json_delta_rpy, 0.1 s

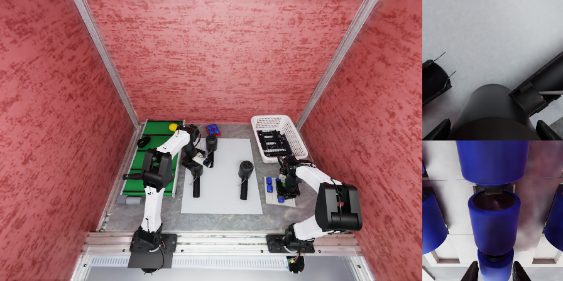R 202 -312 39, -16 3 -99, -13 -99 0, 27. L 359 126 72, -20 -27 -94, -80 59 0, 73. Camera -119 57 893, 63 0 -78, 0 -100 1

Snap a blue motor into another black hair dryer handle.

{"right": {"grip": 0.01}, "left": {"position": {"x": -0.8, "y": 0.3, "z": 2.3}, "rotation": {"roll": 0.2, "pitch": 0.2, "yaw": 0.1}, "grip": 0.36}}
